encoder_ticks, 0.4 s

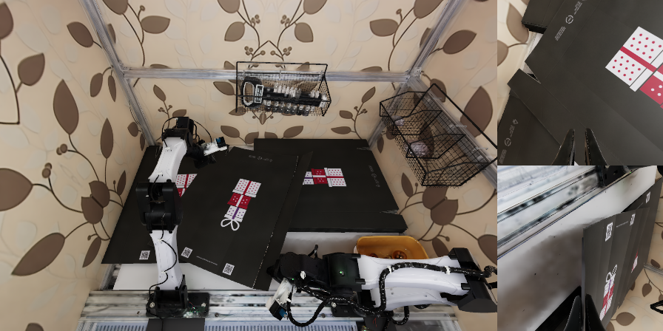R joints 82 67 45 -31 10 -78, 71 3 144, 26 59 -77, 30 70 64, 2. L joints -1 124 119 -64 29 70, 494 219 177, 32 -48 -81, -93 -30 -19, 9. Camera -123 79 885, 64 -1 -77, -1 -100 1
2984,2812,2564,1700,2157,1162,2,2042,3455,3397,1323,2382,2839,9

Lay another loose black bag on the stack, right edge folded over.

2790,2921,2574,1838,1903,876,0,2042,3455,3397,1323,2382,2839,8
